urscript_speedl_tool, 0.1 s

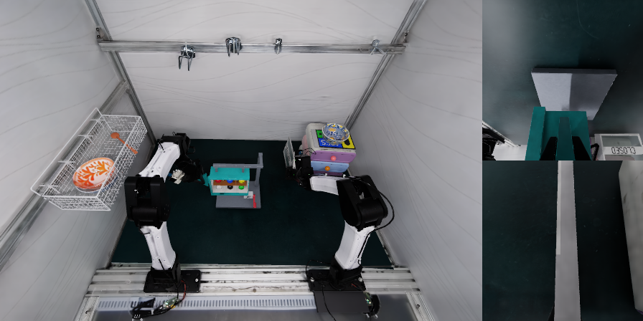R 271 804 611, -6 67 74, 99 10 -2, 4. L -163 721 487, 42 91 -2, 0 2 100, 10. Camera 865, 1 76 64, 100 -1 0

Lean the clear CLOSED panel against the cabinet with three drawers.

speedl(in_tool([-0.026, 0.012, 0.018, 0.03, -0.01, -0.01]), a=5) # right
rq_move(255) # right
speedl(in_tool([0.000, 0.000, 0.000, 0.00, 0.00, 0.00]), a=5) # left
rq_move(255) # left
